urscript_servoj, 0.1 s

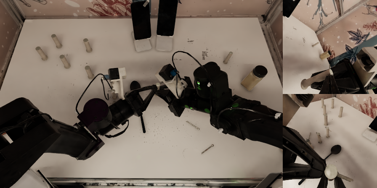R joints 36 84 39 13 -18 -12, 296 -21 141, 46 72 -51, 85 -53 1, 13. L joints -42 101 22 81 10 -59, 288 1 171, 60 -80 2, -43 -30 86, 2. Camera 9 30 700, 44 1 -90, 1 -100 -1
servoj([0.6272, 1.4726, 0.6861, 0.2287, -0.3132, -0.2089]) # right
rq_move(219) # right
servoj([-0.7310, 1.7611, 0.3831, 1.4201, 0.1833, -1.0274]) # left
rq_move(250) # left

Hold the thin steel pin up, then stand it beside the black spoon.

servoj([0.6256, 1.4724, 0.6856, 0.2239, -0.3156, -0.2114]) # right
rq_move(255) # right
servoj([-0.7287, 1.7610, 0.3802, 1.4180, 0.1869, -1.0307]) # left
rq_move(185) # left
